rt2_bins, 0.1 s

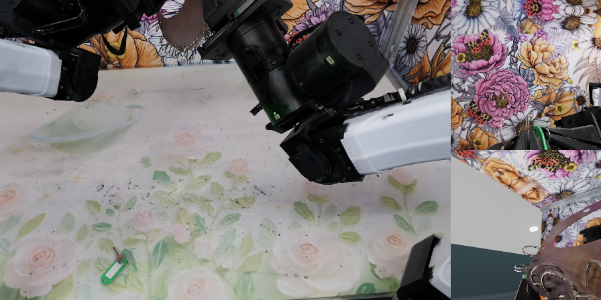R 269 -42 399, 69 45 56, 9 72 -68, 2. L 294 -15 404, -5 -91 42, -100 7 2, 2. Camera -137 -39 512, 71 -3 -71, -6 -100 -2

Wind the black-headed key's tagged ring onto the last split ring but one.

0 128 128 128 128 128 128 255 128 128 128 128 128 128 255
